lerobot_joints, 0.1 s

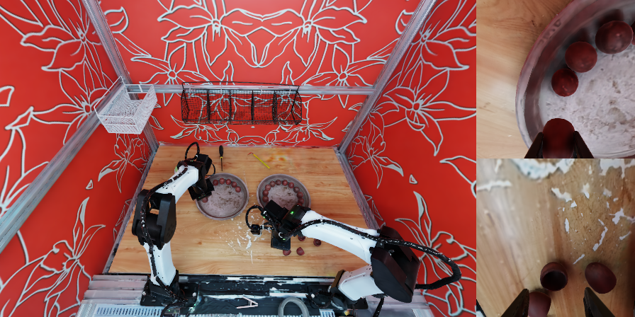R joints 49 88 56 -52 1 -32, 180 -97 57, 7 8 -99, 98 -17 6, 47. L joints -12 110 85 -60 -1 -41, 367 219 67, 8 -2 -100, 48 -88 5, 28. Camera -92 60 861, 66 0 -75, 1 -100 1
{"right_j1.pos": 48.9, "right_j2.pos": 87.5, "right_j3.pos": 56.0, "right_j4.pos": -51.6, "right_j5.pos": 0.6, "right_j6.pos": -31.8, "right_grip.pos": 48, "left_j1.pos": -11.8, "left_j2.pos": 110.5, "left_j3.pos": 84.8, "left_j4.pos": -59.7, "left_j5.pos": -0.6, "left_j6.pos": -41.4, "left_grip.pos": 28}

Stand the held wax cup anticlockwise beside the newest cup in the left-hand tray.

{"right_j1.pos": 48.9, "right_j2.pos": 92.3, "right_j3.pos": 56.7, "right_j4.pos": -51.3, "right_j5.pos": 0.6, "right_j6.pos": -31.7, "right_grip.pos": 48, "left_j1.pos": -11.4, "left_j2.pos": 115.3, "left_j3.pos": 87.4, "left_j4.pos": -60.5, "left_j5.pos": -0.4, "left_j6.pos": -41.0, "left_grip.pos": 24}
